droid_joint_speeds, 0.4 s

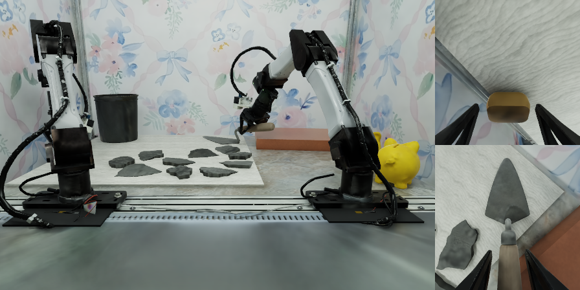R joints 14 131 108 -37 -17 -28, 529 -122 68, 38 39 -84, 73 -69 1, 54. L joints 31 125 99 -62 0 61, 369 516 35, 1 0 -100, -53 -85 -1, 88. Camera -598 2 275, 97 -1 -23, -1 -100 0

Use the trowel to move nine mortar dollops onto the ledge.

[0.00, 0.00, -0.01, 0.00, 0.00, 0.00, 0.41, 0.00, 0.01, 0.01, 0.00, 0.00, 0.01, 0.04]
